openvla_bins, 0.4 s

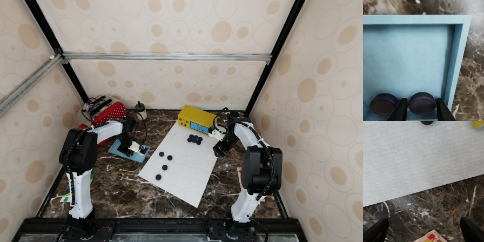R 217 152 863, -14 58 81, 69 -53 50, 93. L -300 185 939, -2 68 73, -32 69 -65, 37. Camera 845, 2 -67 -74

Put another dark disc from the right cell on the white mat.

128 128 128 128 128 128 255 128 128 128 128 129 129 59
